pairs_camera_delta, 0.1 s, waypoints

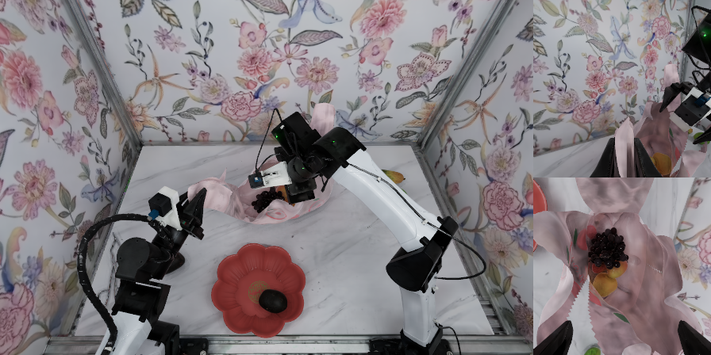R 54 0 769, -22 19 96, -26 -96 13, 94. L -150 32 663, 43 -83 36, 89 34 -30, 17. Camera 868, 0 -64 -77

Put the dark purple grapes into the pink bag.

R: position x=+20 y=-1 z=-64 rotation rx=+0.9 ry=-1.3 rz=+1.3 grip=+1 | L: position x=+0 y=+0 z=+0 rotation rx=-0.2 ry=+0.0 rz=-0.1 grip=-17
